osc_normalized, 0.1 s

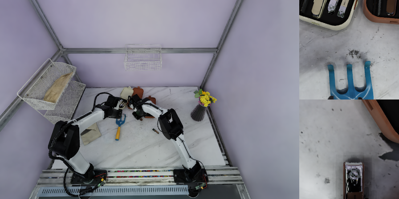R 412 25 19, 21 20 -96, 69 -73 0, 17. L 392 175 83, 46 -7 -89, -15 -99 0, 24. Camera -119 -56 883, 63 -1 -78, -1 -100 0

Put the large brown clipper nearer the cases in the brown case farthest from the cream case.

[0.009, -0.025, 0.040, -0.003, 0.010, -0.068, 1.00, 0.000, 0.000, 0.000, 0.000, 0.000, 0.000, 0.51]
